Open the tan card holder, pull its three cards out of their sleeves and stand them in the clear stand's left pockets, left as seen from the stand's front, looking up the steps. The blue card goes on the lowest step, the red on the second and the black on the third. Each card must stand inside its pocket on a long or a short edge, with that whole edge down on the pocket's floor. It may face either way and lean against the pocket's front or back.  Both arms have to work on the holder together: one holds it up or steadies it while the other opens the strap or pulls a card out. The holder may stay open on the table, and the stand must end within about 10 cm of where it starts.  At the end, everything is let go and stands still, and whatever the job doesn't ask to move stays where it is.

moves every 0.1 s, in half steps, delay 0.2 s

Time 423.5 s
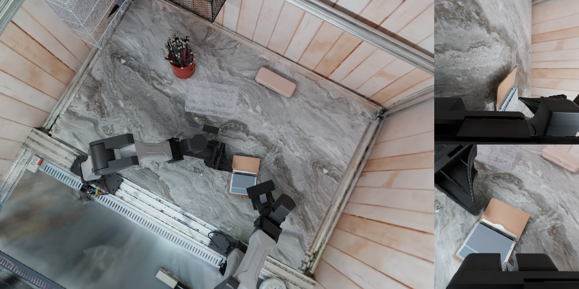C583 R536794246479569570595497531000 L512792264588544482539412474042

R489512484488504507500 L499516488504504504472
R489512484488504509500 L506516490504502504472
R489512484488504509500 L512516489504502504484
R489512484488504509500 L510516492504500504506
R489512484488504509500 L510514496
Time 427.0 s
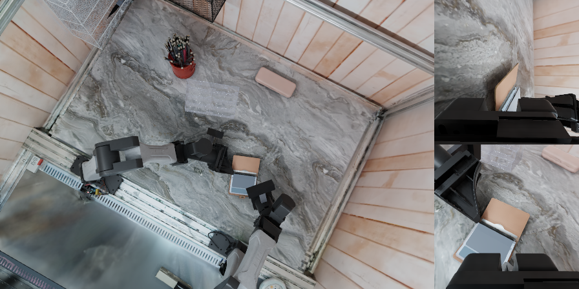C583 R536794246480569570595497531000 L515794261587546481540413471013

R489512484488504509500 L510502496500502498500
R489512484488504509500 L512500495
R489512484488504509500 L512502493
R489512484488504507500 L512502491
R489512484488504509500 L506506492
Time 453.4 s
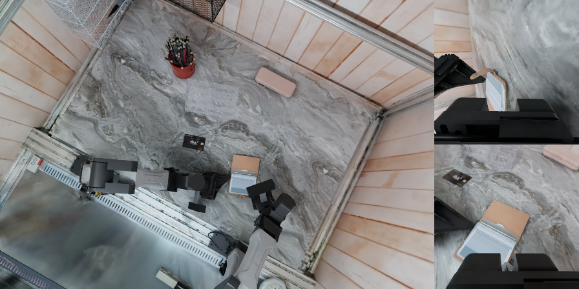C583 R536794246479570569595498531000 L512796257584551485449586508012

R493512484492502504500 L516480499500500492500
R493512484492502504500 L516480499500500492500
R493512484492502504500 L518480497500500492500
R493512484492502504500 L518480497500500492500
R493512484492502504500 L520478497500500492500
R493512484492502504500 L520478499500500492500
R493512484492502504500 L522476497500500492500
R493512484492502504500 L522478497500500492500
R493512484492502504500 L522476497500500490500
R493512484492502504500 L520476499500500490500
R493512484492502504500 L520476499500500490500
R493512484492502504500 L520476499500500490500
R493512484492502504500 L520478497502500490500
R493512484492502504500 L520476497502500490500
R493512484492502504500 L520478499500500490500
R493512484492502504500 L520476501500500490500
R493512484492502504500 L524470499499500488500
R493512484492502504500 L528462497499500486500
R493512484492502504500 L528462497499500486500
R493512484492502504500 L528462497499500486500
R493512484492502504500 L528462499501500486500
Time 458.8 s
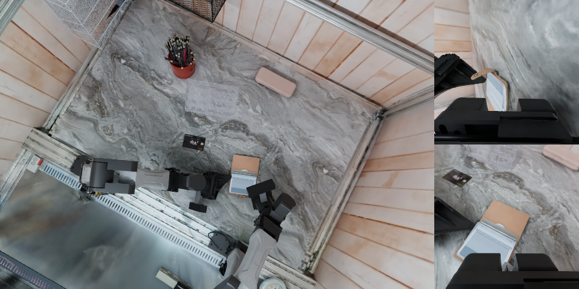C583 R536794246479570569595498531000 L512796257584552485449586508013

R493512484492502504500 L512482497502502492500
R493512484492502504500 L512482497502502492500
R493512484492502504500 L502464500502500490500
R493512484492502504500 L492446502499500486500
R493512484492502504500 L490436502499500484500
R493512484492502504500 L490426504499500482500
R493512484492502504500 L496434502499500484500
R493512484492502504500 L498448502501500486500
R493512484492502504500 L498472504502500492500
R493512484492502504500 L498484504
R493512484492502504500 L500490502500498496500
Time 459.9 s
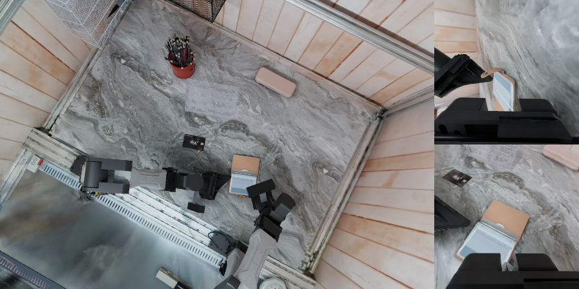C583 R536794246479570569595498531000 L512791257586549484452587508013

R493512486492502504500 L500496502
R493512484492502504500 L502496502
R493512484492502504500 L504500504500498498500
R493512484492502504500 L508500504
R493512484492502504500 L510492502
R493512484492502504500 L510492502
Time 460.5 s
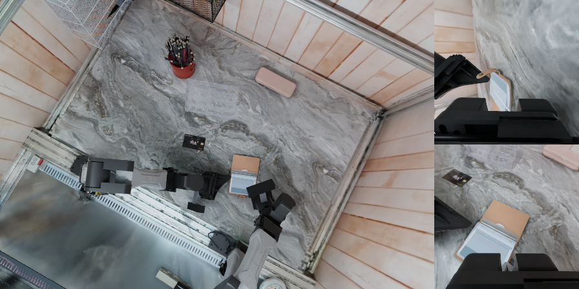C583 R536794246479570569595498531000 L511794256585550484450586508013

R493512484492502504500 L510490502
R493512484492502504500 L510486502500498494500
R493512484492502504500 L510484502500498494500
R493512484492502504500 L508480502500498492500
R493512484492502504500 L506482504500498494500
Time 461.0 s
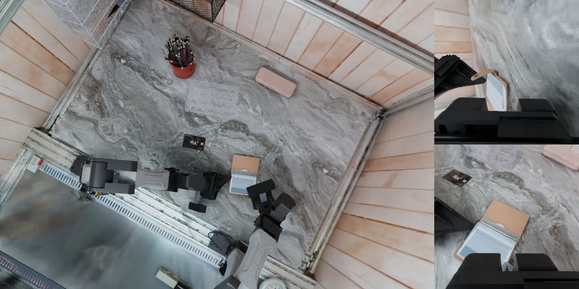C583 R536794246479570569595498531000 L512796256584551484449586508013

R493512484492502504500 L504484504500498494500
R493512484492502504500 L504484504500498494500
R493512484492502504500 L504484502500500494500
R493512484492502504500 L502486502
R493512484492502504500 L502488502
R493512484492502504500 L500490502
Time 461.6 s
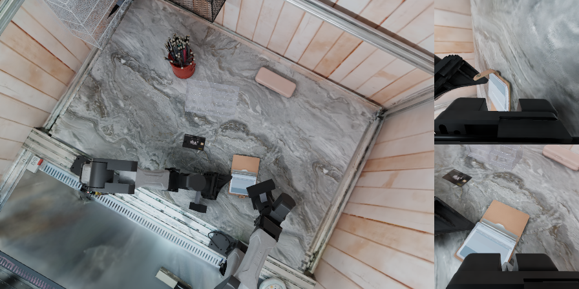C583 R536794246479570569595498531000 L513795256585550484451587508013

R493512484492502504500 L498494502
R493512484492502504500 L498496502
R493512484492502504500 L498496502
R493512484492502504500 L496498502
R493512484492502504500 L496498502
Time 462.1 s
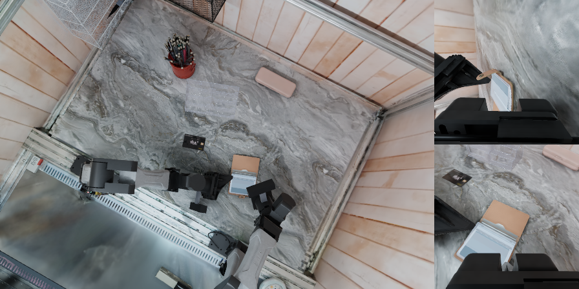C583 R536794246479570569595498531000 L513794256586549484452587508013

R493512486492502504500 L498498502
R493512484492502504500 L498496502
R493512484492502504500 L500496500
R493512484492502504500 L498496500
R493512486492502504500
R493512484492502504500
R493512484492502504500
R493512484492502504500
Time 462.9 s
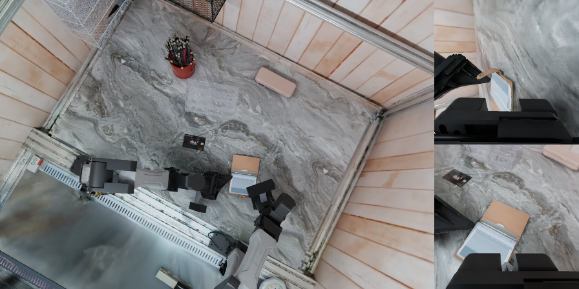C583 R536794246479570569595498531000 L513794257586549484452587508013

R493512484492502504500
R493512484492502504500 L500506498
R493512484492502504500 L500512496500500502500
R493512486492502504500 L498512496
R493512486492502504500 L498512496
R493512484492502504500 L498512496
R493512486492502504500 L498512496
R493512484492502504500 L498512496
R493512486492502504500 L500512498
R493512484492502504500 L500512500
R493512484492502504500 L500512500
R493512486492502504500 L498512498
R493512486492502504500 L498512500
R493512484492502504500 L498510500
R493512486492502504500 L498506500
R493512486492502504500
R493512484492502504500
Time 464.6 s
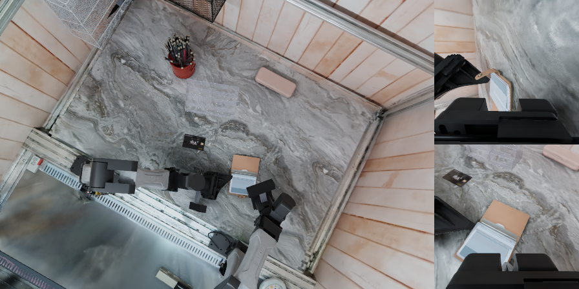C583 R536794246479570569595498531000 L513794257586549484452587508013

R493512484492502504500
R493512486492502504500 L504498500
R493512484492502504500 L506496498
R493512484492502504500 L508496498
R493512484492502504500 L510494498
R493512484492502504500 L512494497500500498500
R493512486492502504500 L514492497
R493512486492502504500 L514492495
R493512484492502504500 L514488497
R493512484492502504500 L514488497
R493512486492502504500 L512490497
R493512486492502504500 L510490498
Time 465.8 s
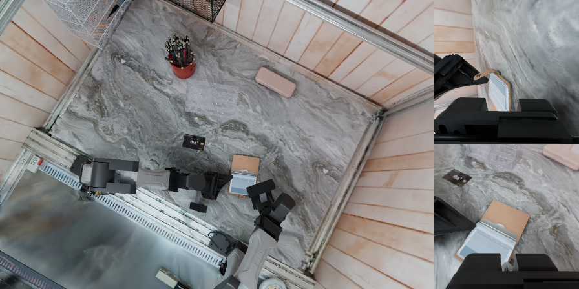C583 R536794246479570569595498531000 L513795257586549484452587508013

R493512484492504504500 L510490498
R493512484492502504500 L510490498
R493512484492502504500 L506494498
R493512484492502504500
R493512484492502504500
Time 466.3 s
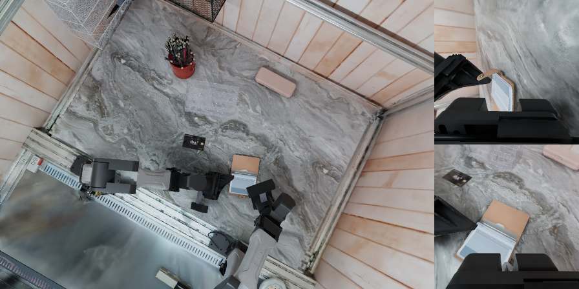C583 R536794246479570569595498531000 L515794256586548484452588508013

R493512486492502504500
R493512486492502504500 L502500500500498498487
R493512486492502504500 L502502500500498498487
R496500492494502504500
R500488498496502502500 L502496500
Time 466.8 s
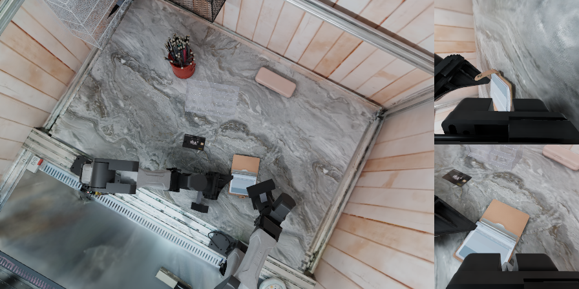C583 R536794246479570568595498531000 L515794256586549485452587508003

R500476498 L502496500
R500466500 L502496502
R502466504 L502496506
R505468512 L502496504
R506472502508502496500 L502496504486498499498
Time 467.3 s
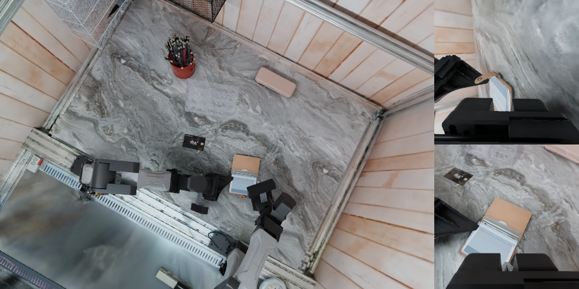C583 R535793244477573564595503530000 L515795255586549484452587509003

R508474494510504494500 L500496504476498503498
R510476492510504494500 L500498504474498503498
R510484490510504494500 L498498504474500505498
R510488492510502494500 L498496502476500505498
R510486496510502494500 L496496498478502505498
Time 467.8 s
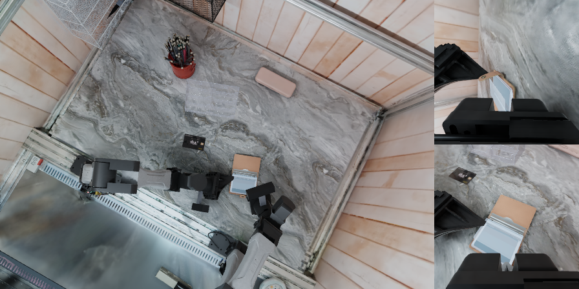C583 R533792240477574563596505528000 L515794256587547482453588500003

R512482499512500491500 L496498494478502505498
R514482503514500491500 L494498492480504507498
R514482507514498491500 L494498492484504507498
R513482513514498491500 L494498492474504507498
R513480519516496491500 L492496492464504510498
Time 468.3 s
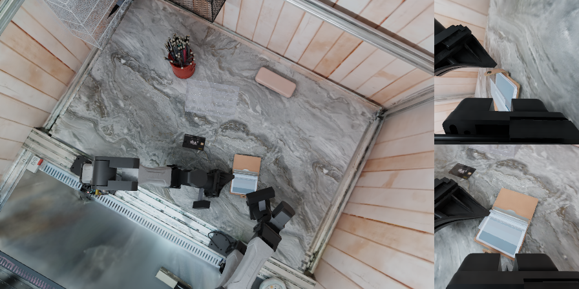C583 R533793235478576562597507525000 L516794257587544478453587489003

R515480521518496489500 L492496492454504510498
R515480523518496489500 L492496492450504510498
R517480523518498489500 L489496488448504510498
R517480523516498491500 L491494484446502508498
R515486519512498493500 L491496484446502508498
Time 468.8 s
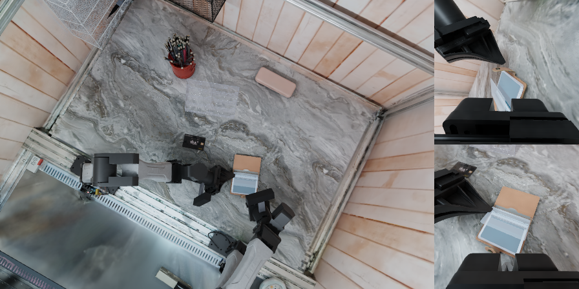C583 R532793235478575563596506526000 L516793258587539469452582468003

R511490514508498496500 L491496486446502506498
R506492510504500496500 L492498490462502504498
R504496506 L492504490476502505498
R502496502 L490508490488504505498
L488512491494504504498
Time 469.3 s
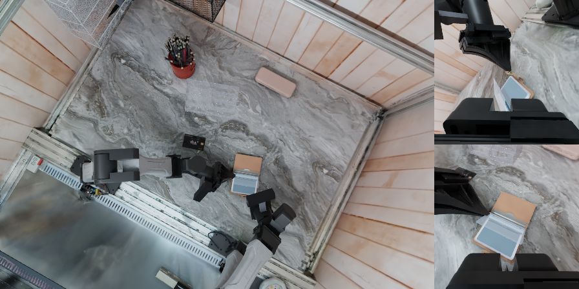C583 R534791237480572566596502527000 L517791257587531462452570448002

L488512493496504504499
L488514495498504506499
L488516497498504506499
L490514498
L492512500
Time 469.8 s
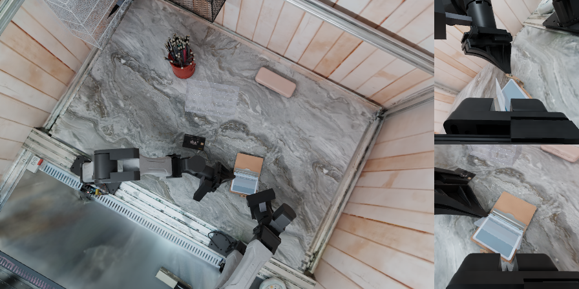C583 R534791237480572567596501527000 L516791256587529460451568446002

L494510502
L496508504
L496508504
L496508504
L496508504
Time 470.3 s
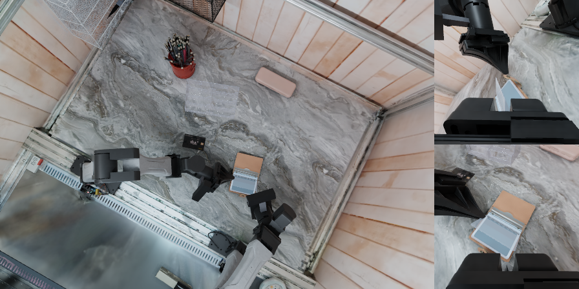C583 R535791237481572567597501526000 L516791256586530458450568446002

L498506502
L498504502
hold
hold
hold
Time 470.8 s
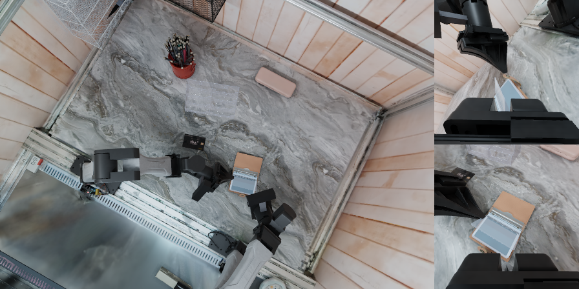C583 R534791237481572566597502526000 L515792256585531458449567446002

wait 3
R509500516502510500500
R515500531504522498500
R516500541504524498500
R512504542504522498500
R507516524502514500500
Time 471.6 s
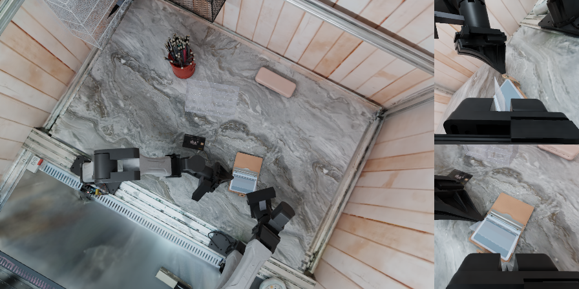C583 R534790239483572567597502523000 L515792256585531458449567446002

R500524510500504500500
R500528500
R498532496 L502496498
R496530492 L502494496
R496528492 L502494496498502498499
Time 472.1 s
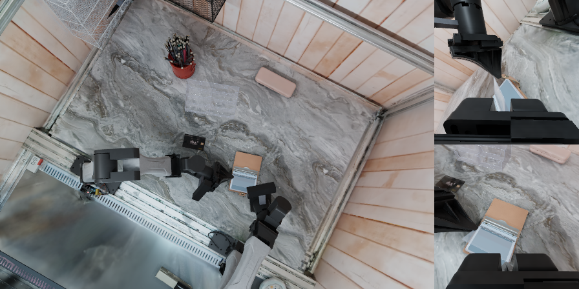C583 R535791244487571569598500518000 L515793256586532459449567446002

R496528490 L504490498480500497499
R495528488 L506488502464498498499
R495526488 L508484504450496498499
R497522488498500502500 L508484504444496496499
R498516492 L508482504440494497499
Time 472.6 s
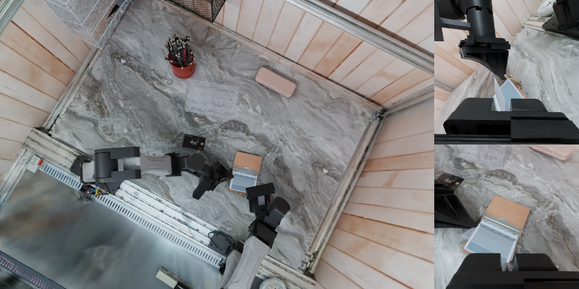C583 R534794243487572568598501518000 L515792257586528457450560437002

R498514494 L508480504440494497499
R498514494 L508476504440494497499
R498514494 L510474506440492497499
R498514494 L510478508442488499499
R496510496 L510480510444484498499
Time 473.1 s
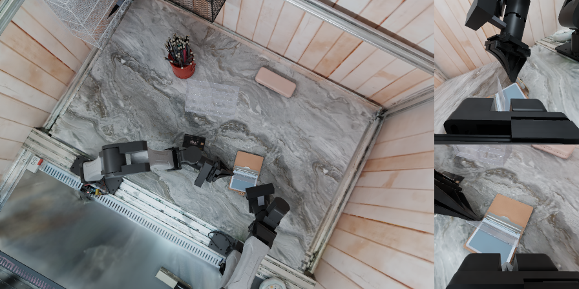C583 R534794242487572568598501518000 L516792259589515456454536419001

R496510496 L513482511448480500499
R496510494 L513484515448478502499
R496510492 L513486517450474504499
R494510490494500502500 L511488518450472506499
R494510490494500502500 L509496514452474508499
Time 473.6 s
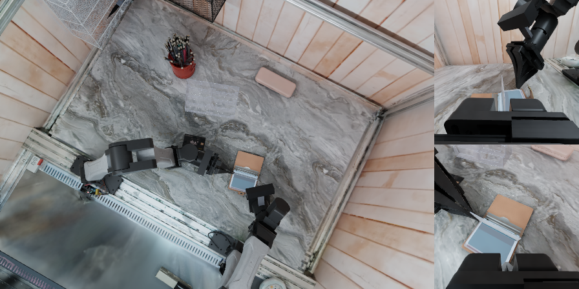C583 R535794243487570570598500518000 L516792261593506463463503407001

R493510488494500502500 L506502508452476510499
R493510488494500502500 L500510500461492518499
R494508490494500502500 L494516498469508525499
R494508490494502502500 L496510502473514527499
R494508490494502502500 L499502512473516529499
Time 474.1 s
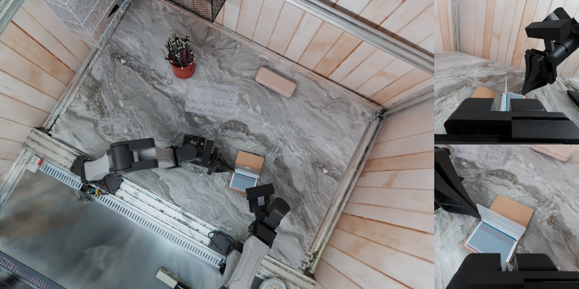C583 R535794243487570570598500519000 L517792262596505471473478406001

R495508488494502502500 L497500518469506529514
R497508488494502502500 L497496524469498529509
R495508488494502502500 L491496522467494531516
R496508490494502502500 L491482516467494525500
R496508490494502502500 L492464506469496519510
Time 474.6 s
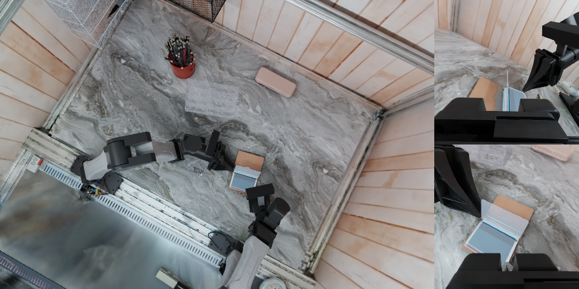C583 R535794243487570570598500519000 L515795266593515467475459412013

R496508490494502502500 L487468513467492521500
R498508490494502502500 L490472508463490526500
R498508490494502502500 L494474504459488528500
R502506500496504502500 L496476498457488530500
R504506508 L500476498455486530500
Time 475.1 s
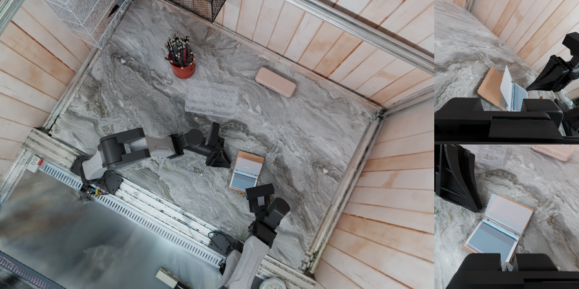C583 R535794243487570570598500519000 L512795268591525468489439421020

R505506514 L502480500455484532500
R507504520 L504482500455484534500
R503504512 L506484500456482536500
R498506502494502502500 L506488498458480538500
R496506496492502502500 L508488496460480536495
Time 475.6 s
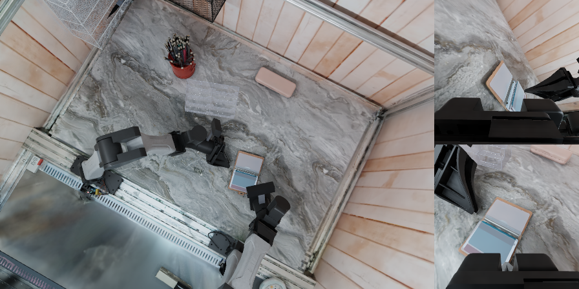C583 R536795246487569571598499519000 L511795269588536469512420441020

R494506494492502504500 L510486496460480536495
R494504494492502504500 L510486490467482525500
R494506494492502504500 L513482485477484515500
R494504494492502504500 L513484481484488509500
R494506494492502504500 L513484481490492504500
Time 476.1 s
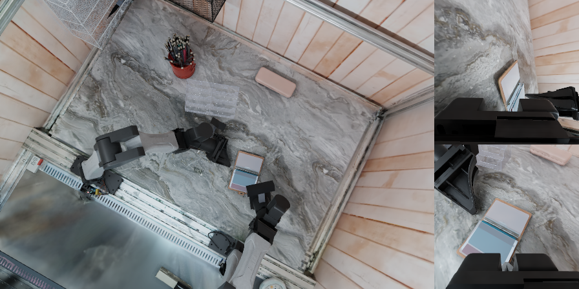C583 R536795246488569571598498519000 L512796269583546470534414462015

R494506494492502504500 L515486479494496500500
R494504492492502504500 L519488479
R494504492494502504500 L521488481
R494504492494502504500 L520488489
R494506492492502504500 L518488495
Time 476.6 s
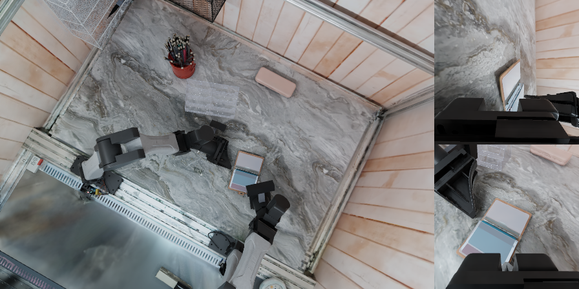C583 R536795246488569571598498519000 L512796265583547470537413467015

R494508492492502506500 L518488501
R494508492492502506500 L518488501
R494506492492502504500 L518488499
R496506492492502504500 L518488501
R496506492492502504500 L514490499
R496506492492502504500 L508496498
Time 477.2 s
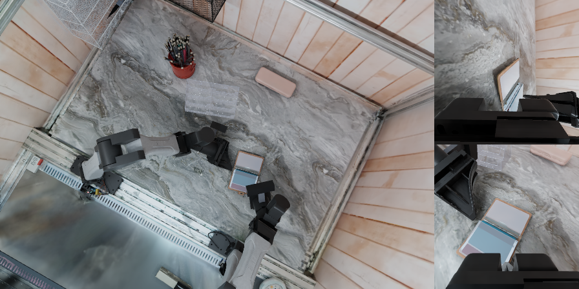C583 R536795246488569571598498519000 L513795265583547470537413467015

R496506492492502504500 L504502498
R496506492492502504500
R496506492492502504500
R496506492492502504500 L502496502
R496506492492502504500 L502494502
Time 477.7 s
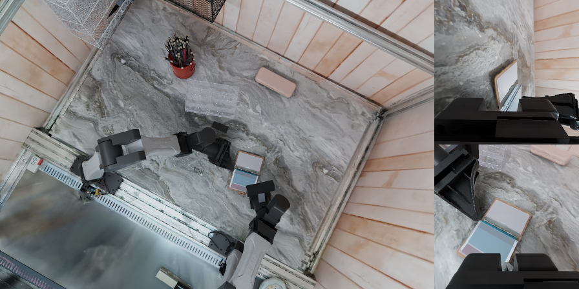C583 R536795246488569571598498519000 L514795265583547470537413468015

R496506492492502504500 L502494500
R496506492492502504500 L502494500
R496506492492502504500 L502496500
R496506492494502504500
R496506492494502504500
R496506492492502504500
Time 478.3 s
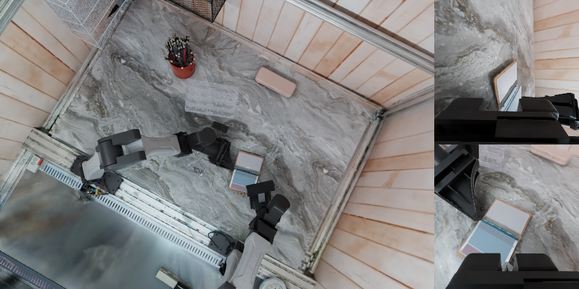C583 R536795246488569571598498519000 L515794265584546471536413467015

R496506492492502504500
R496506492492502504500 L508498502502502498500
R496506492492502504500 L516496503
R496506492492504504500 L516498503
R496506492492504504500 L508506500
R496506492494502504500 L496518496
R494506492494502504500 L492522494
R494506492492502504500 L492522494
R496506490492502504500 L494520494
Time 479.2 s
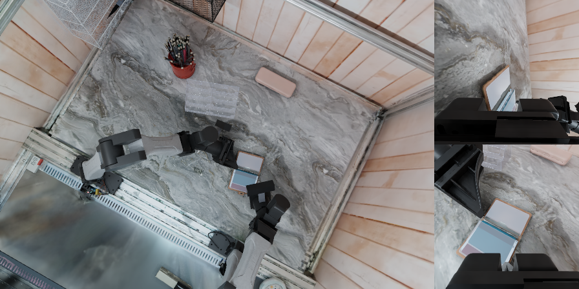C583 R536795246488569571598498519000 L518792266585543471533412466015

R496508490492502504500 L496520494
R494506492492502504500 L498518494500502504500
R496506492492502504500 L502512494
R496506492492502504500 L506506494500502500500
R496506492494502504500 L508502494
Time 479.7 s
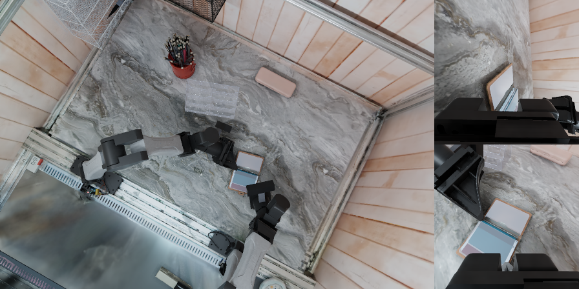C583 R536795246488569571598498519000 L518794265585544470534412467015

R496506492494502504500 L508502494502504500500
R496506492492502504500 L508502494
R496506492492502504500 L506502496
R496506492492504504500 L500506496
R496506492492504504500 L498506496
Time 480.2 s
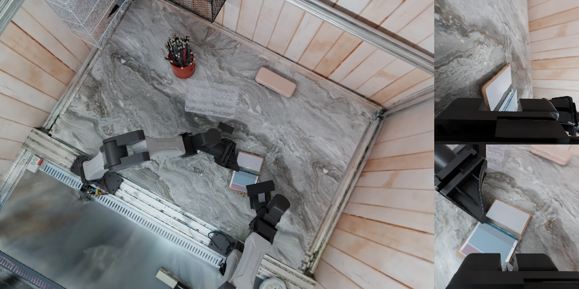C583 R536795246488569571598498519000 L520793264585544469533412466015

R496506492492502504500 L498506496
R494506492494502504500 L498506496
R494504492494502504500 L498506496
R496506492494502504500 L498506498
R494508490492502504500 L498504500
R494508490492502504500
R496508490492504504500
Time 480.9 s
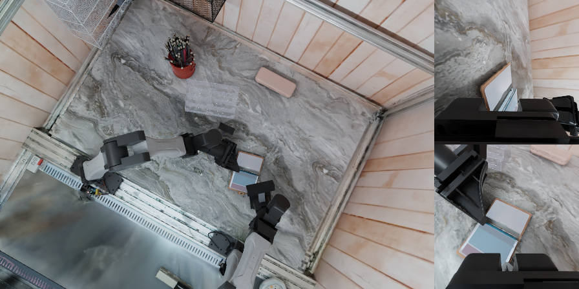C583 R536795246488569571598498519000 L520794263584544469533412465015

R494508490492502504500
R494508490492502504500
R494508490492502504500 L500502504500500498495
R494508490492502504500 L500506504500500500495
R494508490492502504500 L500506502500500500495
R494508490492502504500 L502500500498500498495
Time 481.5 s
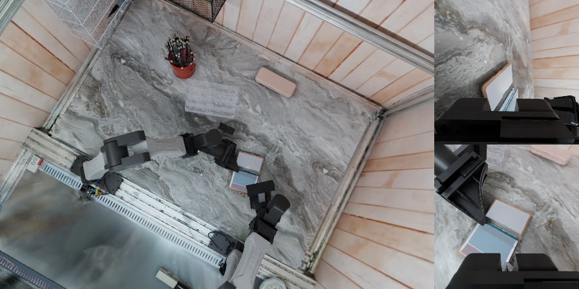C583 R536795246488569571598498519000 L520795263584545469534413465006

R494508490492502506500 L502498500500500498495
R494510490492502506500 L500500502
R494508490492502504500 L502498506
R494508490492502504500 L503498512500496498500
R496508490492502504500 L505496516500496498509
R494508490492502504500 L507496522
R494508490492502504500 L507496528500494498500
R496506490492502504500 L509494532500492496500
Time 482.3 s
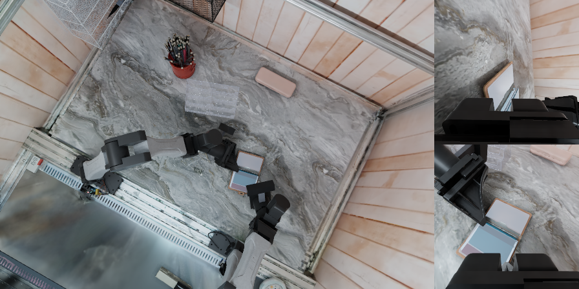C583 R536795246488569571598498519000 L520795263584545468533412465003

R494508490492502504500 L507494528502492496500
R494508490492502504500 L507494526502492498500
R494508490492502504500 L507494524502494496500
R494508490492502504500 L507494522502494496500
R494508490492502504500 L507494522502494498500
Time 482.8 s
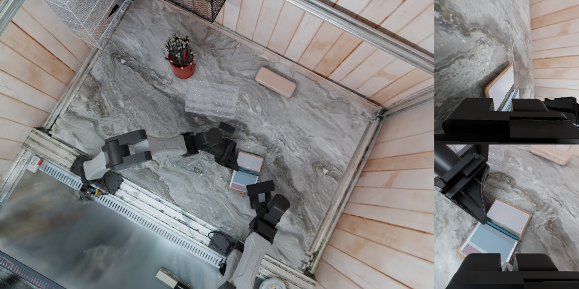C583 R536795246488569571598498519000 L520795264584544468533412466003

R494508490492502504500 L507494522502494498500
R494508490492502504500 L507494520502494498500
R494510490492502506500 L505496514
R493510488490502506500 L502498508
R494510490492502504500
R494506490492502504500
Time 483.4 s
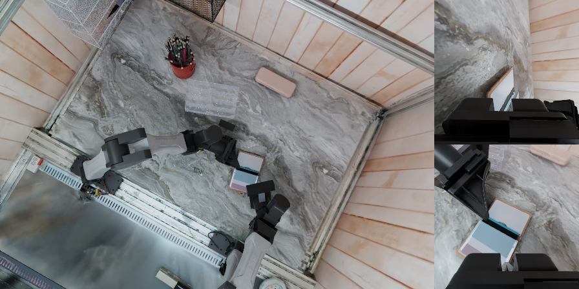C583 R536795247488569571598498519000 L521795267585544470533412466003

R494506490492502504500
R494508490492502504500
R494508490492502504500 L498500508496512504490
R494508490492502504500 L493500518492526508498
R493508488492502504500 L506490540494524500498
R493510488490502506500 L510482554498516492498
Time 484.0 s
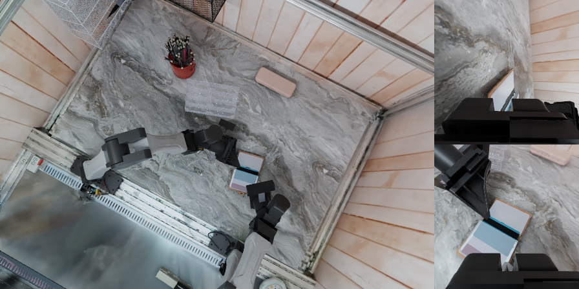C583 R536795247488569571598498519000 L522794268584544469533412466003

R491510486490502506500 L502490538498510492498
R491510488490502506500 L499492526500512490499
R493508488492502504500 L501492516501516484500
R493508488492502504500 L503488514513520475500
R491508488492502504500 L500480510525522469500
